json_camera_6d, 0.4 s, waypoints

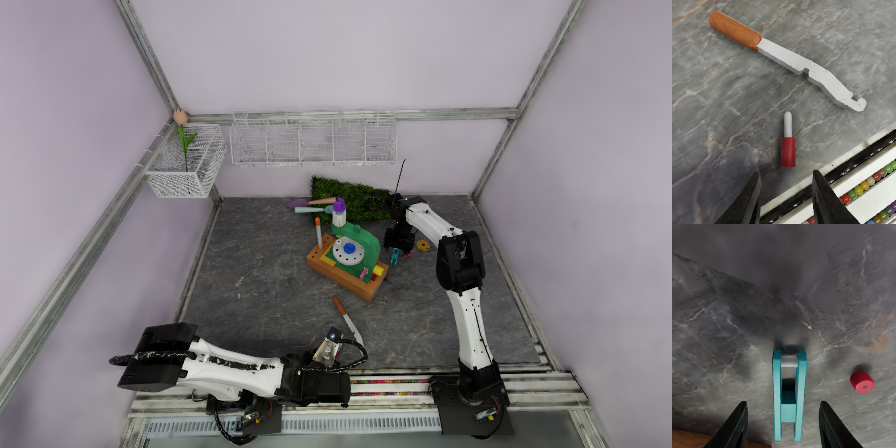R 220 103 1021, -2 63 77, 95 24 -18, 48. L -17 377 768, 31 8 95, 87 38 -32, 34. Camera 888, 0 -63 -78
{"right": {"position": [0.220, 0.103, 1.021], "rotation": [0.297, -0.735, 0.610, 0.955, 0.239, -0.177], "gripper": 0.048}, "left": {"position": [-0.017, 0.377, 0.768], "rotation": [0.382, -0.923, -0.046, 0.871, 0.377, -0.316], "gripper": 0.034}}

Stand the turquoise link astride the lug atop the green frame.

{"right": {"position": [0.221, 0.115, 1.025], "rotation": [0.289, -0.718, 0.633, 0.957, 0.222, -0.186], "gripper": 0.048}, "left": {"position": [-0.017, 0.377, 0.768], "rotation": [0.383, -0.922, -0.046, 0.870, 0.377, -0.317], "gripper": 0.034}}
